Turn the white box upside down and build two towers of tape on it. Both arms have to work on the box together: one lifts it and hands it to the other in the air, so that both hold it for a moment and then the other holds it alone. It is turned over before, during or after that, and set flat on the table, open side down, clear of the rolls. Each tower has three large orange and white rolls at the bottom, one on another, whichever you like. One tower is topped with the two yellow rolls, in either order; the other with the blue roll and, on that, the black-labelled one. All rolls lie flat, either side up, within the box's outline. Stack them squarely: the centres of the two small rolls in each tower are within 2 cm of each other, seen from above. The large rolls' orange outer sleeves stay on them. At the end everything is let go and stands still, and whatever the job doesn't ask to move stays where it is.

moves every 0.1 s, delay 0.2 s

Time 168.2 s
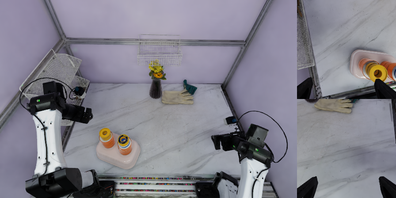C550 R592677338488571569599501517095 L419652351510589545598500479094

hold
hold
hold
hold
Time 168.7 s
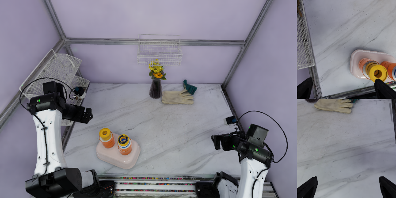C550 R592677338488571569599501517095 L419652351510589545598500479094

done
